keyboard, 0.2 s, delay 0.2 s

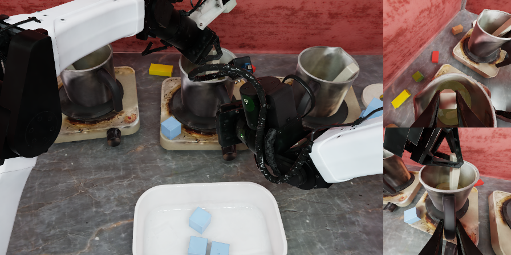R 79 477 481, -30 42 86, 95 0 33, 17. L 53 426 598, 61 67 42, 57 1 -82, 23. Camera 599, 2 74 67, 100 -2 0

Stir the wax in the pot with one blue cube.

R> x17 L> d3 s17 x23
